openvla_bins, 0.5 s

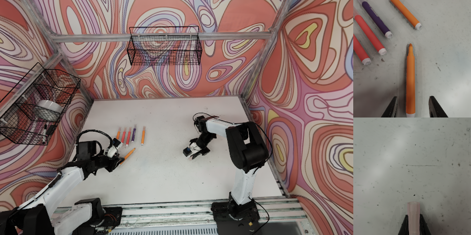R 88 213 812, -39 79 48, -61 -61 51, 14. L -297 210 780, 40 7 91, 81 44 -39, 35. Camera 792, -1 -63 -78

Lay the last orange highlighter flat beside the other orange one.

128 115 113 128 128 128 0 128 128 128 128 128 128 102
